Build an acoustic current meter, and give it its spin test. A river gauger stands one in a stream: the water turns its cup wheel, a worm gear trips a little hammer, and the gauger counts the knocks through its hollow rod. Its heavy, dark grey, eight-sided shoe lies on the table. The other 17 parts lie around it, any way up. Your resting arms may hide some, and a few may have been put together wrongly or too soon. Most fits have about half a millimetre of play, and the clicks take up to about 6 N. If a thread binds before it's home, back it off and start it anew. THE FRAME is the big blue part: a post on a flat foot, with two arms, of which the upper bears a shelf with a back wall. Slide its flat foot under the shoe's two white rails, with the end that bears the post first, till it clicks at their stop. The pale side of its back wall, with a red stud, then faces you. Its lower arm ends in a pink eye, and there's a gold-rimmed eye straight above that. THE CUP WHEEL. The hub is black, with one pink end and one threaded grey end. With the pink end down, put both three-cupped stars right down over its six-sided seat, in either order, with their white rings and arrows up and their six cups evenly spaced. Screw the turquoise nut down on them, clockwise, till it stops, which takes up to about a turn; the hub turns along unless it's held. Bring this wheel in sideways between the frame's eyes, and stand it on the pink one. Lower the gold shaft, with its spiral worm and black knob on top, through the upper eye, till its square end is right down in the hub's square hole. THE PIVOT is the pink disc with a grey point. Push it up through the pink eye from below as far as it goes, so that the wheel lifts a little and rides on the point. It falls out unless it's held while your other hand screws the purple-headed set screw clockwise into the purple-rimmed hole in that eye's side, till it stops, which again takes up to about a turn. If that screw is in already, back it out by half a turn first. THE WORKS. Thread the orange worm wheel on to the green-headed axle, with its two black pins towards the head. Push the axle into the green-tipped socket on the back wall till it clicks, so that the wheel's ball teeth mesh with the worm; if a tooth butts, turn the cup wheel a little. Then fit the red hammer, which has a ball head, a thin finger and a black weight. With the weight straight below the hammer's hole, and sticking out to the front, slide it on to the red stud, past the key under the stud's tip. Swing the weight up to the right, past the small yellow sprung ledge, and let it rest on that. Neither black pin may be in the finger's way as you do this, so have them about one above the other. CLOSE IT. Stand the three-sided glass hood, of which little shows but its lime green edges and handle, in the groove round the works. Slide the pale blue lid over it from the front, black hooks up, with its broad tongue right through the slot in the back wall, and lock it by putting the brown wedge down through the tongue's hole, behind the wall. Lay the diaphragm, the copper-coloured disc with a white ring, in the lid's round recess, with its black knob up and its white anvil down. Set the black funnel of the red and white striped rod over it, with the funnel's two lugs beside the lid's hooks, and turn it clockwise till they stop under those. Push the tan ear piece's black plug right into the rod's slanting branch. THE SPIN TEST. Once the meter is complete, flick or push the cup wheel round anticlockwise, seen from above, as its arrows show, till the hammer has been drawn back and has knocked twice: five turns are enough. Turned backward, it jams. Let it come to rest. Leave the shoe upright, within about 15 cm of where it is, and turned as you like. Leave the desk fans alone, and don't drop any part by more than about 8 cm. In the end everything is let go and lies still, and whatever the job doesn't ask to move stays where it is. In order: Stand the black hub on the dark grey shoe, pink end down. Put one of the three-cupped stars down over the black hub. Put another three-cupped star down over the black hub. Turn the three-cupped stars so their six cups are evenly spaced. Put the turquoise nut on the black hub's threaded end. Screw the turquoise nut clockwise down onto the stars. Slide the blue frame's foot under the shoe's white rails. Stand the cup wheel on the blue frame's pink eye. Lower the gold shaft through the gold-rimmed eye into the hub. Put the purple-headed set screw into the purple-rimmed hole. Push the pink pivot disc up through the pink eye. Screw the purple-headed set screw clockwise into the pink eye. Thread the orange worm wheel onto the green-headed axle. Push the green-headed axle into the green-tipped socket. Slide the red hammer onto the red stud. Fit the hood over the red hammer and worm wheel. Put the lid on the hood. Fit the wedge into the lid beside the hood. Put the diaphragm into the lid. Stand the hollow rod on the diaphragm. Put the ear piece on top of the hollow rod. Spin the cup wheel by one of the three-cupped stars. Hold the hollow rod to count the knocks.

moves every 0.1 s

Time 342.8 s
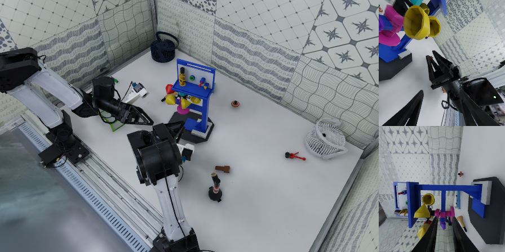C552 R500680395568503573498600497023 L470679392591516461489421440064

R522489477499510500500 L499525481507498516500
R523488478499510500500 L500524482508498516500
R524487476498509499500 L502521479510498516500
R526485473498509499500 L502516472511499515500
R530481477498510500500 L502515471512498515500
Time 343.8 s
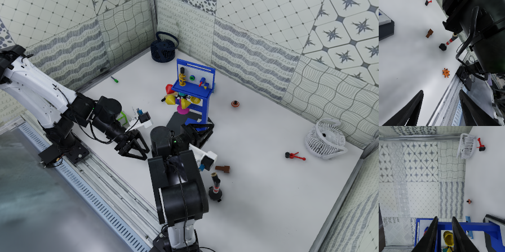C552 R525662378585502552497600501023 L469687364577553464505439421064

R530483491495505499500 L502517476514496516500
R530484492495505499500 L501516477514495515500
R531481493496505499500 L500517477514496515500
R531478494497505500500 L500517476514496514500
R531476496498506500500 L500517475515497514500
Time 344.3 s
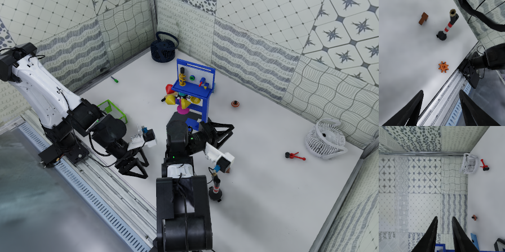C552 R539654371591503541497600499023 L470690351567569472511454412064

R531476496499506500500 L499516474515497514500
R535484502500507500500 L498516473515498515500
R538490507501509500500 L497517473516498515500
R537493511502509500500 L496518476516498515500
R537500515502510500500 L494519476516498515500
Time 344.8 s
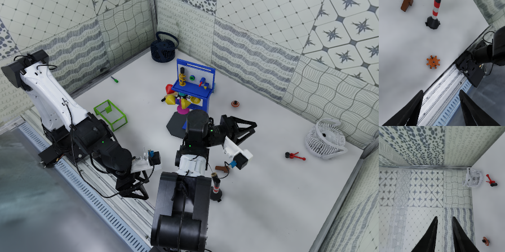C552 R554650369597503525497600499023 L472691335555581481513469406064

R538502515503512500500 L493519477517498515500
R539503514504513500500 L492519477517499515500
R533503514503510500500 L494521477519500516500
R528503512502508500500 L495522478521502517500
R517501510502505499500 L506524498518502514500
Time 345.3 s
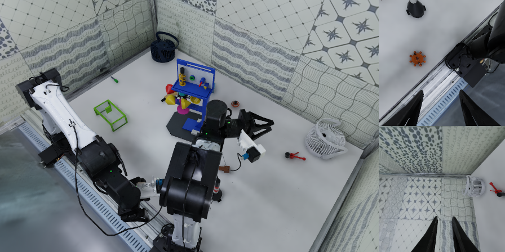C552 R568653374599503511497600499023 L474693320543590492512486402064

R509499507502502499500 L514526519515503511500
R503498504 L512524530512502508500
R502496503 L518522532509502506500
R502497503 L517520526506503504500
R502498503 L515520521505503504500
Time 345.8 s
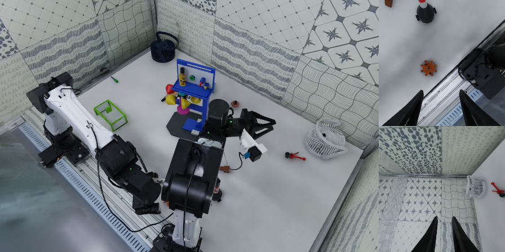C552 R569653374599503510497600500023 L481697330538592500511496401064

R502498503 L513520516504503503500
R502499503 L510521513503502503500
R501500502 L507520509503502503500
L504519509503501503500
L502520508503500504500
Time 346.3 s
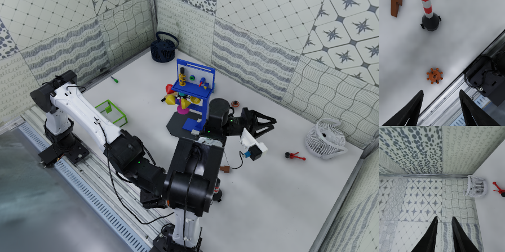C552 R569653375600502510498600501023 L486698334539592500509496400064

L501520509503500504500
L501521510503499504500
L501521511503499504500
L501521511503499505500
L500520508503499505500
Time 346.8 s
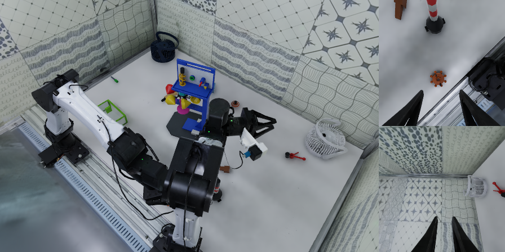C552 R569653375600502510498600501023 L487698337539592501510497401064

L498519505503499504500
L497518503503500504500
L497517502503500504500
L497517503503500504500
L497517503503499504500
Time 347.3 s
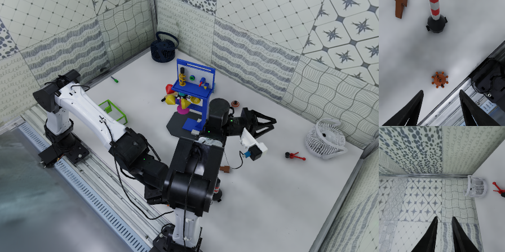C552 R569653375600502510498600501023 L487700338538593502510498401064

L498515503502499503500
L498509502
L499503501
hold
hold
hold
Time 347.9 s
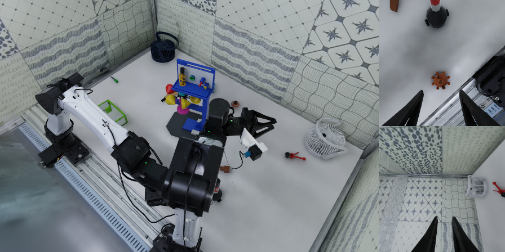C552 R569653375600502510498600501023 L487703338536593503510500400064

hold
hold
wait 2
L502504500
L504508500
L505515500
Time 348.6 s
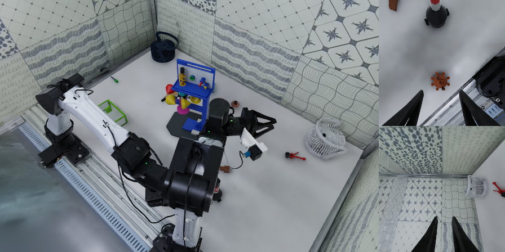C552 R569653375600502510498600501023 L487704338536593503510499401064

L505518501
L504518502
L504512501
L504508499
L505507499
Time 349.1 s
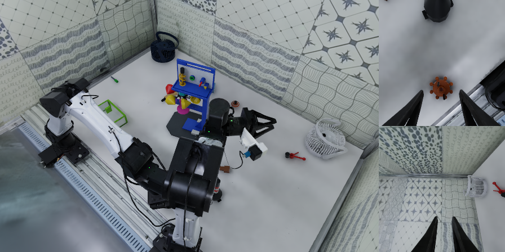C552 R569653375600502510498600501023 L488710339536593504511500401064

L504509499
L503510500
L502509501
L501508501
L502505500
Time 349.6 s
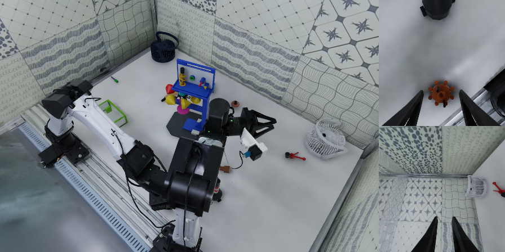C552 R569653375600502510498600501023 L489713339536593504512499401064

L501503500
L501502500
hold
L501501500501501501460
L500501500501501501460
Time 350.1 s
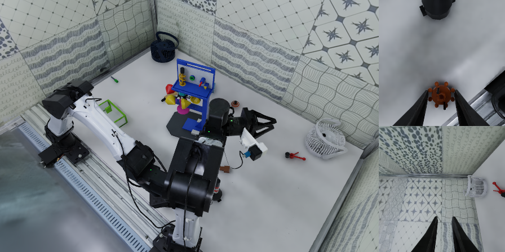C552 R569653375600502510498600501023 L489713339536593504512499401046

L500501500501501501460
L500500500501501501460
L500500500501501501460
hold
hold
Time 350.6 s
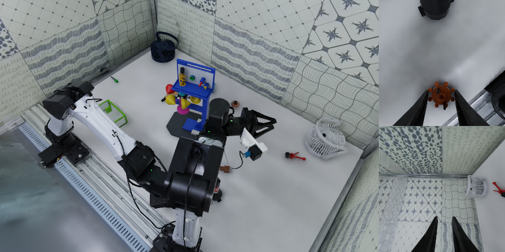C552 R569653375600502510498600501023 L489713339536593504511500401046

hold
hold
R494500504499495501540 L498496501
R488500508498489502540 L497492501
R481496507499482503524 L499480501500500499490
